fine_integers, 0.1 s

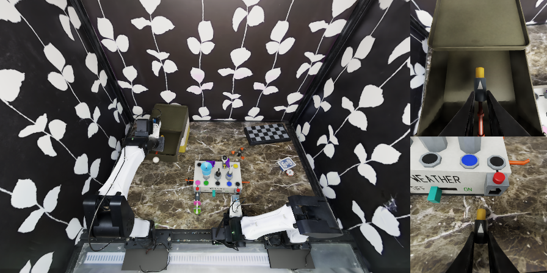R 113 -77 46, 71 -7 -70, -4 -100 5, 22. L 387 289 215, 62 -6 -78, -10 -99 0, 21. Camera -118 68 886, 63 -1 -77, 0 -100 1
11349,-7741,4637,28407,-307,11775,2156,38684,28856,21481,29295,-1532,10307,2133

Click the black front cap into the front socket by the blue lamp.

12250,-9920,6851,28695,-554,12462,1100,35953,29289,24563,29339,-1542,10152,564
